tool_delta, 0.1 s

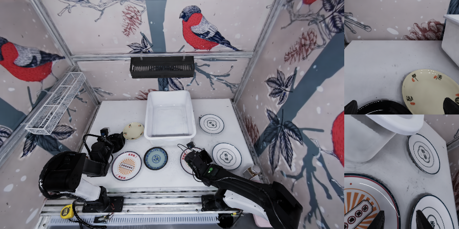R 153 776 363, 17 52 83, 80 -57 19, 38. L -371 761 478, 2 19 98, 100 -3 -1, 93. Camera 877, -1 77 64, 100 2 0

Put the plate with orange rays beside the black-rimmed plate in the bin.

R477485472501486474501 L500500500
